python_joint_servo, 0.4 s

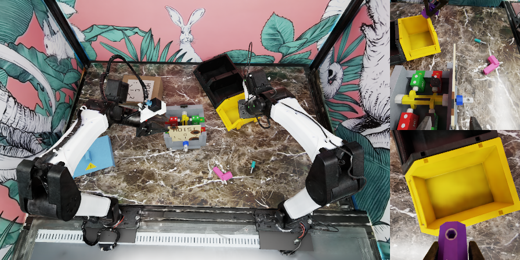R joints 21 93 75 -45 7 10, 377 -183 150, 45 4 -89, 15 -99 3, 25. L joints -9 83 62 -45 55 62, 279 118 202, 8 -86 -51, -100 -9 -1, 37. Camera -97 6 875, 47 1 -88, 2 -100 0
right.servo_j([0.371, 1.629, 1.317, -0.794, 0.115, 0.176])
right.gripper.move(0.025)
left.servo_j([-0.150, 1.440, 1.088, -0.780, 0.962, 1.080])
left.gripper.move(0.037)

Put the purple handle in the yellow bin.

right.servo_j([0.267, 1.946, 1.698, -1.039, 0.013, 0.034])
right.gripper.move(0.000)
left.servo_j([-0.152, 1.440, 1.085, -0.776, 0.965, 1.079])
left.gripper.move(0.036)
